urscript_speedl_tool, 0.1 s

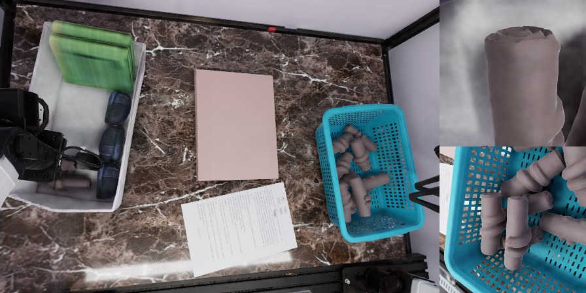R 600 511 -21, -50 87 3, 82 46 35, 66. L -240 665 56, -6 100 3, -12 3 -99, 37. Camera 702, 22 97 14, 98 -22 0

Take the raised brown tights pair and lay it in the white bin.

speedl(in_tool([0.000, 0.000, 0.000, -0.01, 0.04, 0.00]), a=5) # right
rq_move(81) # right
speedl(in_tool([-0.004, -0.006, -0.008, 0.05, -0.01, -0.03]), a=5) # left
rq_move(255) # left
